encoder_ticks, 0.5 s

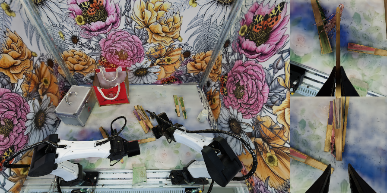R joints 32 77 36 -17 -1 0, 267 -134 67, 45 30 -84, 54 -84 0, 40. L joints -73 88 58 -62 -23 -94, 130 89 87, 38 15 -91, 34 -94 -1, 11. Camera -134 -59 878, 65 -1 -76, -1 -100 0
2418,2927,2462,1859,2035,2048,40,1214,3055,2703,1345,1781,976,11

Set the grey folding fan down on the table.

2413,3020,2446,1970,2027,2034,41,1203,3061,2744,1325,1748,1262,5
